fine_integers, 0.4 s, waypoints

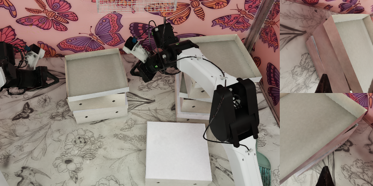R 499 16 151, 26 68 -69, 90 -43 -9, 0. L 461 291 147, 51 -59 -63, -23 -80 56, 0. Camera -117 1 803, 62 -1 -78, 0 -100 1
49897,1589,15090,-21534,-12952,-8421,0,46146,29066,14701,23720,-653,7631,0

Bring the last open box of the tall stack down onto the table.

50010,2702,13555,-21594,-12956,-8367,0,46199,27555,13367,23439,-759,7101,26
